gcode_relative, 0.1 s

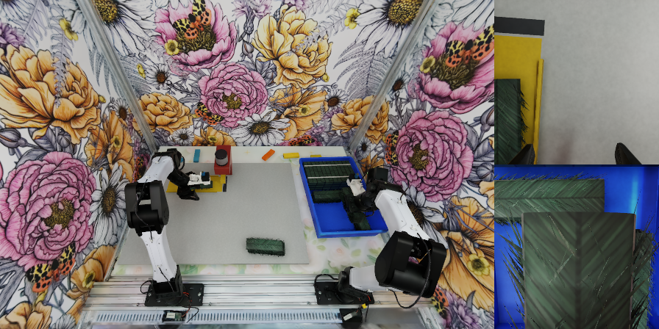R 290 -384 119, 33 1 -94, 3 -100 0, 38. L 385 269 84, 0 -44 -90, -100 -6 2, 63. Camera -134 51 885, 65 -1 -76, -1 -100 0

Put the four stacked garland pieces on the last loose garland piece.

T1 G91 G1 X0.0 Y0.0 Z0.0 A0.0 B0.0 C0.0 S26.6
T2 G91 G1 X16.0 Y3.9 Z-3.2 A0.0 B0.0 C0.5 S62.4
